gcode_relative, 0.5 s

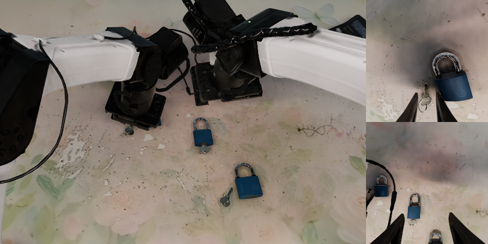R 356 -67 113, 40 7 -91, 18 -98 0, 67. L 347 108 23, 18 19 -96, -21 -95 -23, 28. Camera -117 -12 716, 56 2 -83, 2 -100 -1

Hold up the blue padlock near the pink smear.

T1 G91 G1 X1.2 Y1.1 Z1.7 A0.2 B-0.3 C0.1 S68.2
T2 G91 G1 X0.6 Y-0.3 Z0.2 A-0.2 B0.0 C-0.2 S27.1
